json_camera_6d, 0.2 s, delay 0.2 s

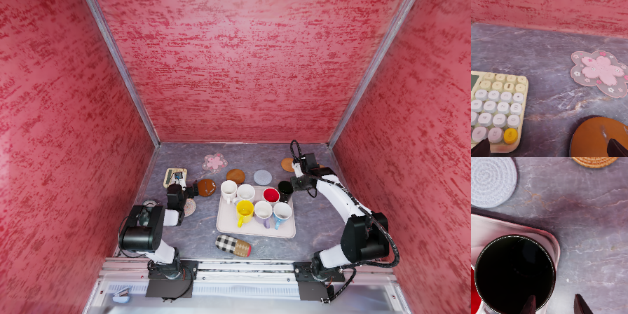R 294 137 918, -6 29 96, 99 -12 9, 32. L -254 136 989, 1 -48 88, 100 -8 -6, 95. Camera 928, 0 -64 -76
{"right": {"position": [0.294, 0.137, 0.918], "rotation": [-0.142, -0.951, 0.276, 0.988, -0.120, 0.095], "gripper": 0.032}, "left": {"position": [-0.254, 0.136, 0.989], "rotation": [-0.095, -0.876, -0.473, 0.995, -0.077, -0.057], "gripper": 0.095}}

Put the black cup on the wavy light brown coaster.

{"right": {"position": [0.294, 0.151, 0.962], "rotation": [-0.142, -0.952, 0.271, 0.988, -0.121, 0.093], "gripper": 0.030}, "left": {"position": [-0.254, 0.136, 0.989], "rotation": [-0.095, -0.876, -0.473, 0.995, -0.077, -0.057], "gripper": 0.095}}
